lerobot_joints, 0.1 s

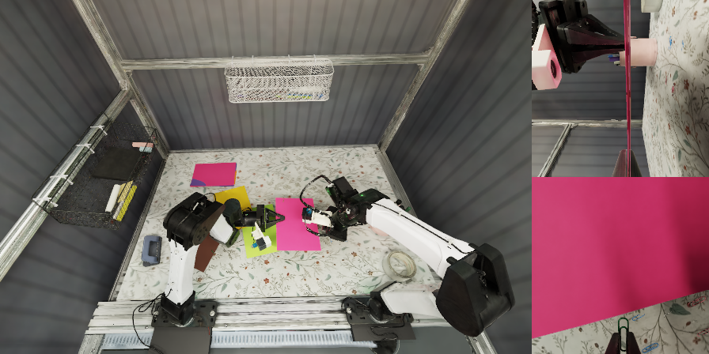R joints 23 79 55 -55 -11 -49, 227 -166 113, 10 26 -96, 96 -27 2, 6. L joints -28 124 39 84 62 90, 287 -16 104, 0 -100 -1, -2 1 -100, 1. Camera -79 23 821, 62 2 -79, -1 -100 -3
{"right_j1.pos": 23.2, "right_j2.pos": 78.6, "right_j3.pos": 55.2, "right_j4.pos": -55.0, "right_j5.pos": -10.8, "right_j6.pos": -48.8, "right_grip.pos": 7, "left_j1.pos": -27.8, "left_j2.pos": 124.3, "left_j3.pos": 39.3, "left_j4.pos": 84.3, "left_j5.pos": 61.7, "left_j6.pos": 89.8, "left_grip.pos": 1}

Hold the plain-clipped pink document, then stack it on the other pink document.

{"right_j1.pos": 15.1, "right_j2.pos": 75.4, "right_j3.pos": 45.7, "right_j4.pos": -53.7, "right_j5.pos": -7.0, "right_j6.pos": -45.9, "right_grip.pos": 3, "left_j1.pos": -27.4, "left_j2.pos": 124.0, "left_j3.pos": 39.1, "left_j4.pos": 84.6, "left_j5.pos": 62.2, "left_j6.pos": 89.7, "left_grip.pos": 0}
